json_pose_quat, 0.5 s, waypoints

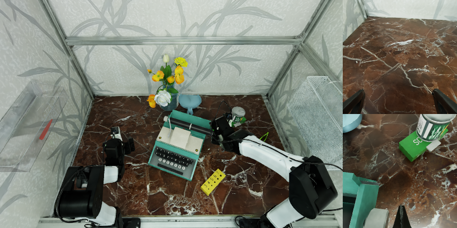R 373 -168 108, 60 -16 -78, -26 -97 0, 0. L 377 339 65, 87 18 -46, 19 -98 -2, 97. Camera -79 74 873, 61 0 -79, 0 -100 0
{"right": {"position": [0.373, -0.168, 0.108], "rotation": [0.042, 0.936, -0.122, 0.327], "gripper": 0.000}, "left": {"position": [0.377, 0.339, 0.065], "rotation": [0.058, -0.850, -0.077, -0.519], "gripper": 0.097}}

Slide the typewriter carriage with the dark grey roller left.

{"right": {"position": [0.395, -0.119, 0.114], "rotation": [0.055, 0.932, -0.133, 0.334]}}
